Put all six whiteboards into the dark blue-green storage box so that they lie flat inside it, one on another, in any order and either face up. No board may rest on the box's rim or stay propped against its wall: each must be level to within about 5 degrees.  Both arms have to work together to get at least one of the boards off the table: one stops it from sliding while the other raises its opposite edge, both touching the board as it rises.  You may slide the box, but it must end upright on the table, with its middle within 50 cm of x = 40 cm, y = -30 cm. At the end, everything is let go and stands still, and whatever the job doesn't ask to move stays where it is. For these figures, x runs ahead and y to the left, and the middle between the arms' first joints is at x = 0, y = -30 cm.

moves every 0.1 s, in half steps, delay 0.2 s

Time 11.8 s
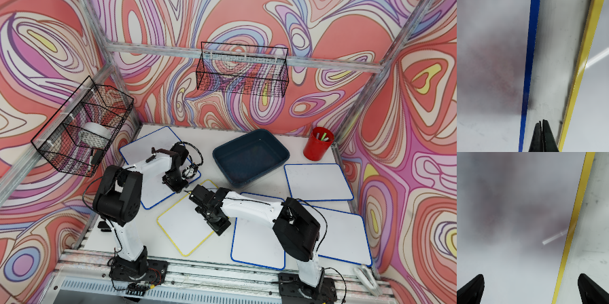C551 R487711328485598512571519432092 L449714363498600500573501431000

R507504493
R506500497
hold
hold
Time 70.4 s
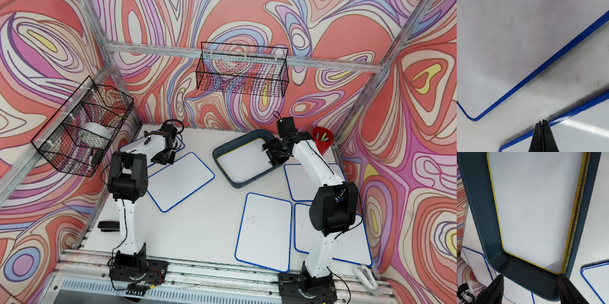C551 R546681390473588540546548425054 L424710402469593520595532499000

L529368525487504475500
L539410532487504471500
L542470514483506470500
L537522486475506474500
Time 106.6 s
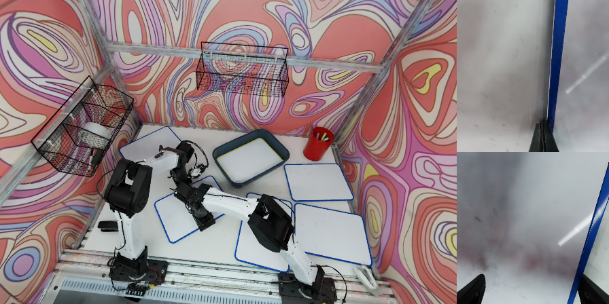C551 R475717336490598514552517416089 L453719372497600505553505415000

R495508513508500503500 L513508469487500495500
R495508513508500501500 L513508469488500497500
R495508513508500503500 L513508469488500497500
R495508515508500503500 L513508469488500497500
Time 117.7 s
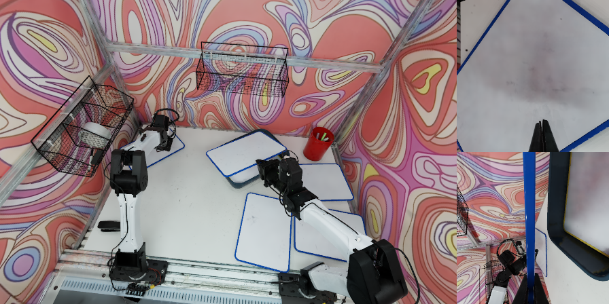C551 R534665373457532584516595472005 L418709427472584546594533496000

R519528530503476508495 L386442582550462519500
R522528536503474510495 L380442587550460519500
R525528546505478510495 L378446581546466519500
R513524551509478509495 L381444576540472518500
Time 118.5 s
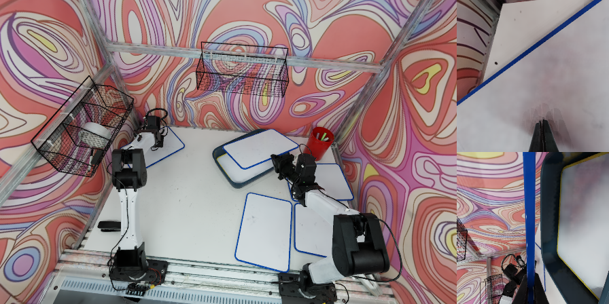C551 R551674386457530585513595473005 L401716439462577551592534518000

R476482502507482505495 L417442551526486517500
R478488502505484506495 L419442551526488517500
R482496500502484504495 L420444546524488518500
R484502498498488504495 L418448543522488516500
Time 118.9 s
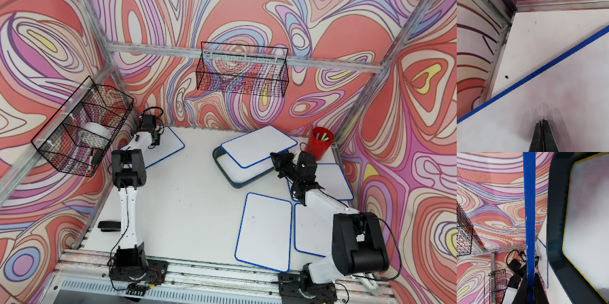C551 R549671387454526585512597477005 L396716443461576552592534520000

R487506495496490502495 L418450541522486516500
R492504497498494500495 L418448541522486518500
R496504498 L421450538520486518500
R500506498 L423450536520488518500
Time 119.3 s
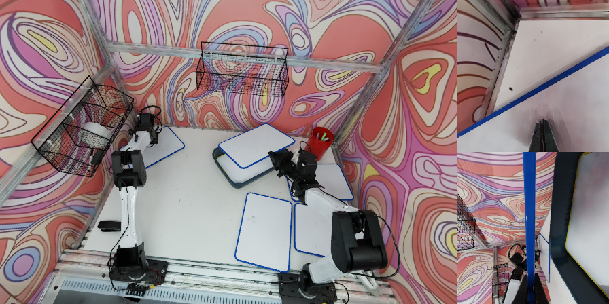C551 R548671387449524582512597479005 L393717446461575553592533520000

R502506500 L427450530520488516500
R502506500 L430458523518486516500
R502506500 L432464521518486516500
R502506500 L434468523518486516500
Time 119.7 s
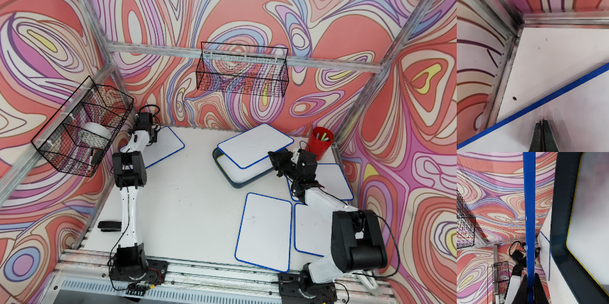C551 R547670387448524582512597479005 L391717449461575554592533520000

R502506500 L434474521518486516500
R502506500 L434474521518486516500
R502504500 L436474519518486516500
L436474519518486516500
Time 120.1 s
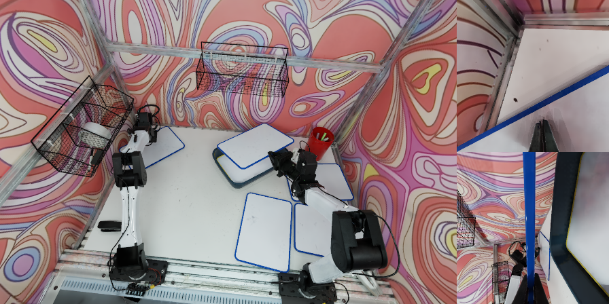C551 R547671387448524582512597479005 L391717449461575554592533520000

L435474517518486516500
L435474517518486516500
L435474517516486516500
L439476514514486517500
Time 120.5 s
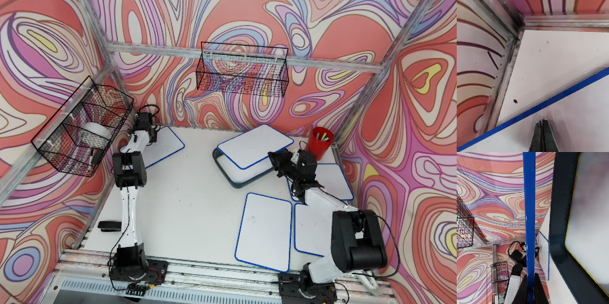C551 R547671387448525582512597478005 L391717450461574555592533521000

L453474513514488515500
L471476511511492511500
L487476511509496507500
L501478510506498503500
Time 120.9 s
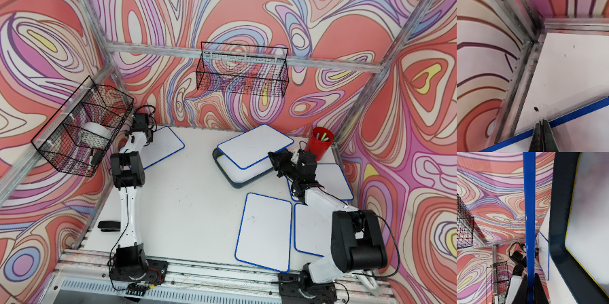C551 R547671387448525582512597478005 L383717450454570555589537527000

L505482510
L507484509
L509484509
L507490505
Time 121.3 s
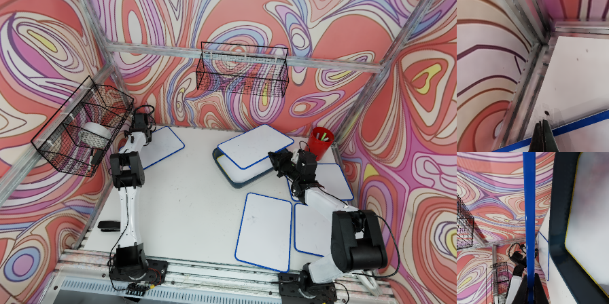C551 R547671387448525582512597478005 L382716451452568556588538528000

L504496502
hold
hold
hold
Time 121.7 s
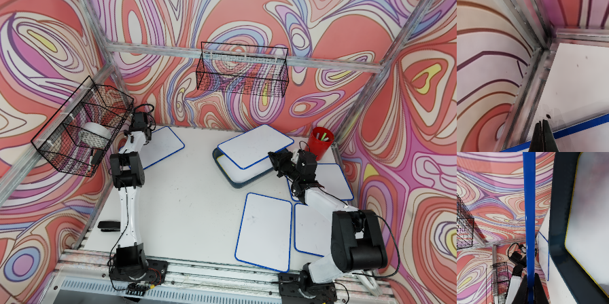C551 R547671387448525582512597478005 L381714451452567557588538529000

hold
R505494487504504502495
R510488477508506501495
R508500479506506499495
R503506486504504500495
R494526505502502498495
R486550516500502496495
R482578520495500494495
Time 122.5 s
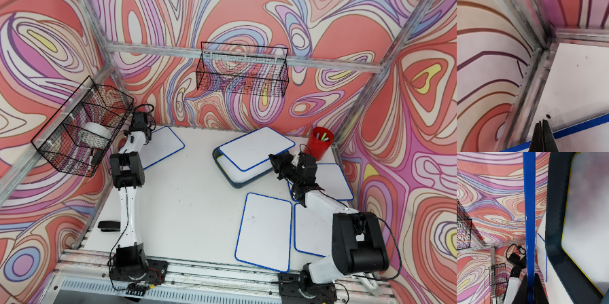C551 R548673385450526583512597478005 L381714451452567557588538529000

R480592518491500495495
R479582512495498494495
R481566510500498496495
R483548508502498496495
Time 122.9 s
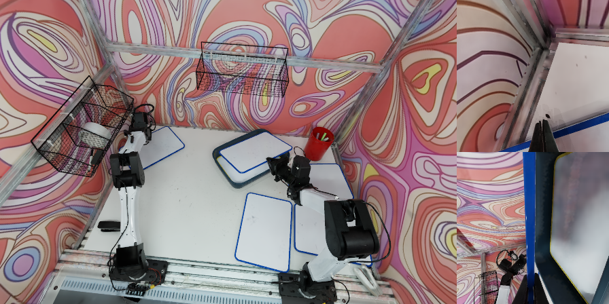C551 R548685389452531582514595472005 L382714451452567557588538529000

R484540504
R486530499
R486524499504498498495
R486510497495498494514
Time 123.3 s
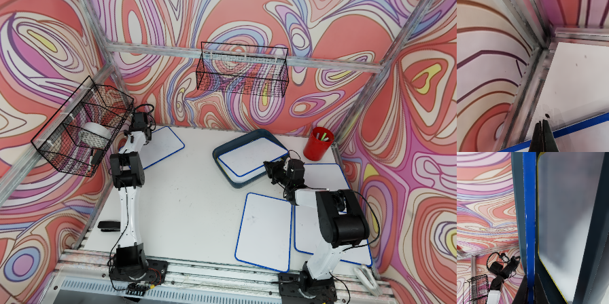C551 R546694391453534581516594470005 L382714451452567556588538529000

R486498497489496489513
R486494497474496483525
R487496493462498478514
R490502485453498473518
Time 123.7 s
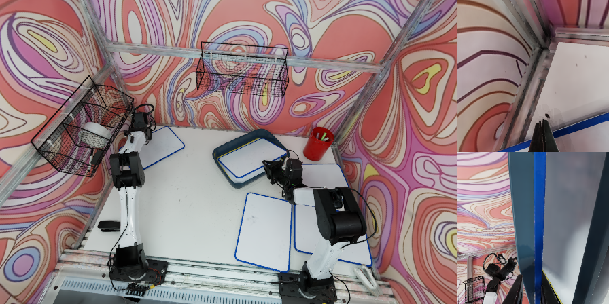C551 R546695393453537581519593468021 L382714451452567556588538529000

R493522475445498469510
R499540466438500468512
R500548458436500468507
R505544449436500468508
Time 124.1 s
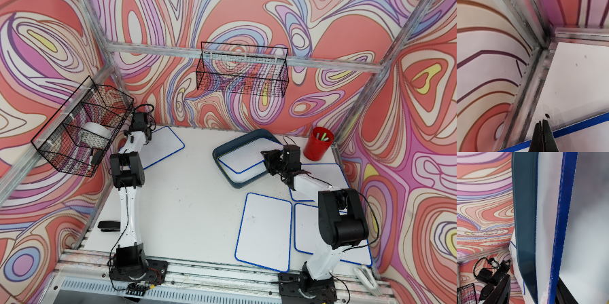C551 R544688397457551575528586458042 L382714451452567556588538529000

R508544443437500470500
R513534434437500470505
R517520428439500472500
R512506422452500481486
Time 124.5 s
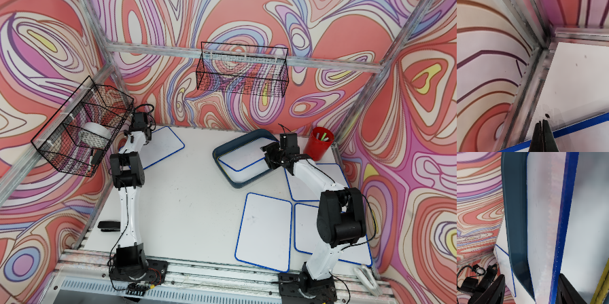C551 R544683397465568565537574443052 L382714451452567556588538529000

R509506415461500488484
R499532390467500493474
R487532375476500496483
R484526379484500498491
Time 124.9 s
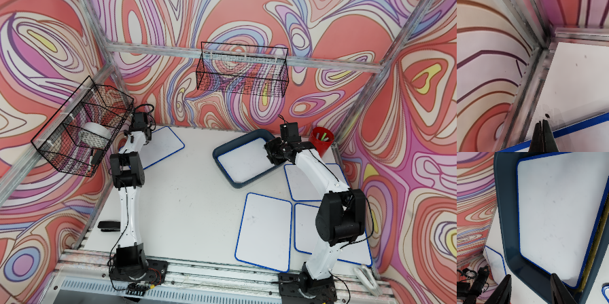C551 R546678393470577556541564435035 L382714451452567556588538529000

R479540394488502501485 L500504500
R479558410492506501485 L500510500
R482572417490506501493 L500512500
R478578426492506503494 L500516500
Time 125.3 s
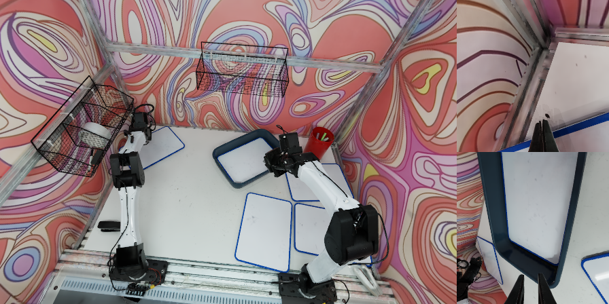C551 R543679378469578554542562434010 L382714451452567556588538529000

R477574436498508502494 L500520502
R480570442498508502500 L500518502
R479570452498508502500 L500520504
R485564467500508504500 L500522502
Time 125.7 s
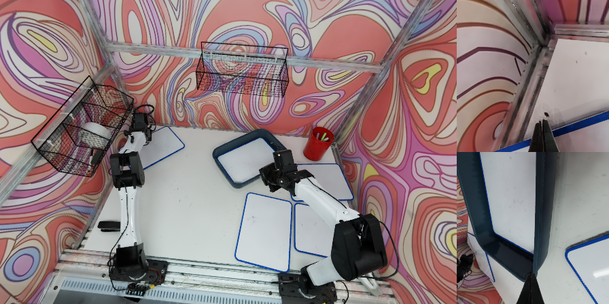C551 R539690368468578553542562434000 L382715451453568556588538529000

R489562473500508504500 L500520504
R491556475498506502500 L500522502
R496540478496506500500 L500520502
R496540482494506499500 L500522502
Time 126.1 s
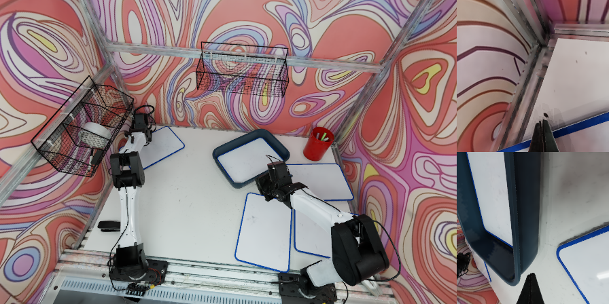C551 R536698364467576556539565435000 L382716451453568556588538529000

R500548480492506499500 L500520502
R502558476490504497500 L500520502
R503566474485504495500 L500522502
R501566474485504495500 L500524500
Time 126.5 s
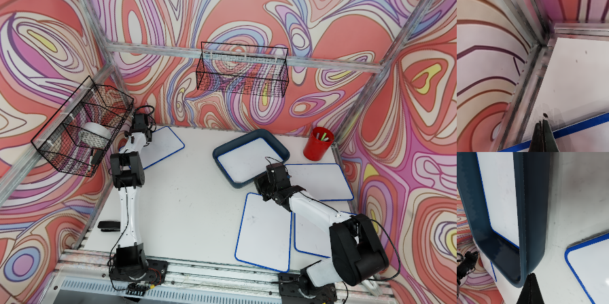C551 R534698366465572560537570438000 L382716451452567557588538529000

R502562476488504497500 L500524500
R503556472485504495500 L500528500
R505550471485502495500 L500528500
R505544471485502495500 L500528500
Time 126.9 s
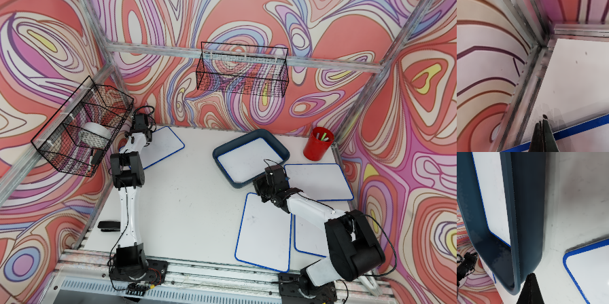C551 R533701366465571561536570439000 L382717451452567557588538529000

R507544469485502495500 L500530498
R507548467483502494500 L502530498
R507548467481502494500 L502530498
R507544469483502494500 L500528498
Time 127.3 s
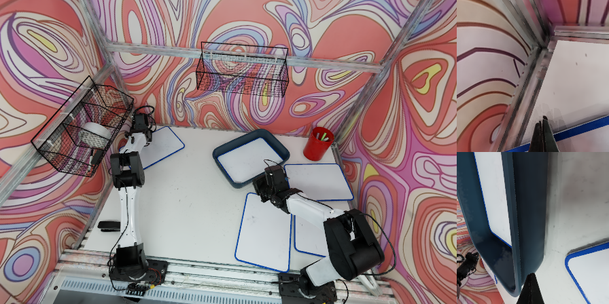C551 R533701367465570562535571439000 L382717451452567557588538529000

R508532477487502495500 L500528498
R507520485492502497500 L502526498
R503508494 L502524496
L501522494
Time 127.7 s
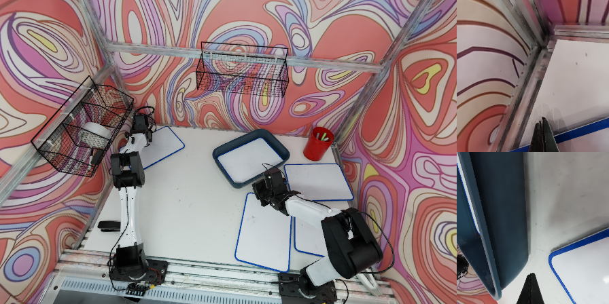C551 R534706363467575557536566434000 L382717452452566558588537530000

L503522492494500499500
L503520490494500499500
L503520490494500499500
L503520490494500499500
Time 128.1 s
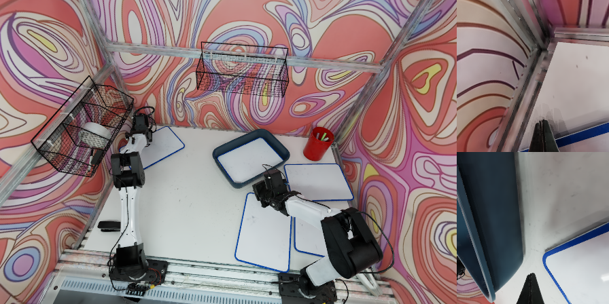C551 R534707362467576557536565433000 L381718453452565559588537530000

L503520490492502499500
L503520490492502499500
L503520490492502499500
L503518490492502499500
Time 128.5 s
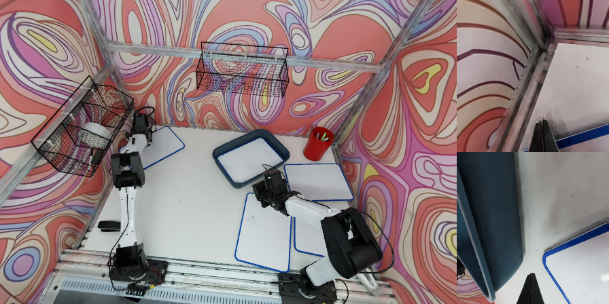C551 R534707362467576557536565433000 L381718453452564559587537531000

L503518490492502499500
L503518490492500499500
L501516490494500501500
L501516490494500501500
L501516492494500499500
L503516490492502499500
L503514490492502499500
L503514490492502499500
L503514490492502499500
L503514490492502499500
L503514490492502499500
L503514490492500499500
R490504519 L505510485492502499500
R480510536 L508506483492502499500
R474508545 L512512479492502499500
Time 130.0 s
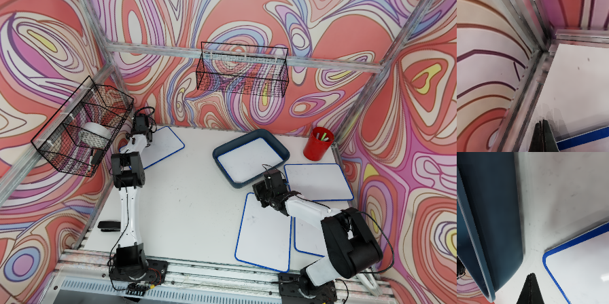C551 R534707363467576556536565433000 L381718453451564559587538532000

R474500543 L514516476492502499500
R475492535 L517516474492502499500
R477490531504504502500 L519516474492502499500
R474494525502508502500 L523518471492502499500
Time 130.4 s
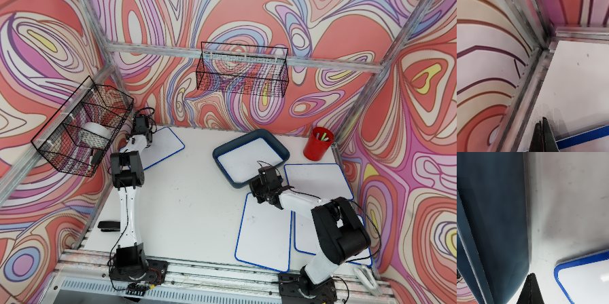C551 R530709368467577555537564433000 L382718451451564560587538532000

R472498523502512500500 L525518471492502497500
R467498528500514500500 L527518471492504497500
R461496534500518500500 L529518471492504497500
R458494540502520502500 L529518471492504497500
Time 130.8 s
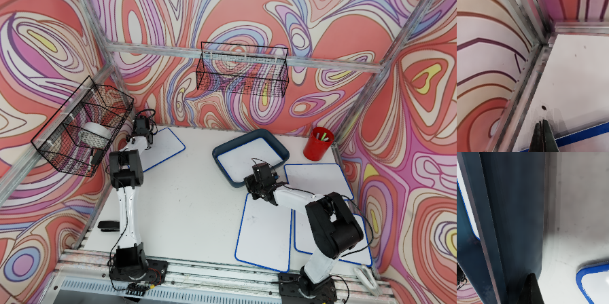C551 R524709372469576557536565433000 L383717448450563560587538532000

R460492542502520502500 L531520473492504497500
R464494542502522502500 L531520473492504497500
R468496543502522502500 L533520472489504495500
R470496545502522500500 L537522468489504495500
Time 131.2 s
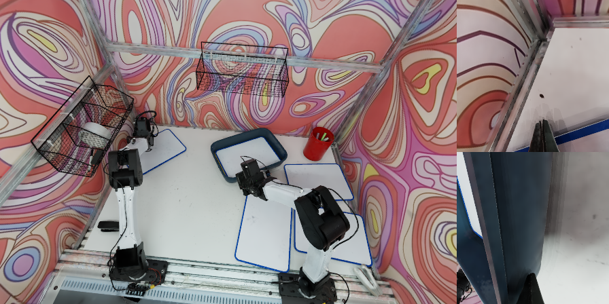C551 R517709377472576558532565431000 L384717446450562560587539532000

R471498547502522500500 L539522466489506495500
R473498549500522500500 L542522461491506495500
R475498549500522500500 L542522461491506495500
R482500544500522498500 L546524459491506493500
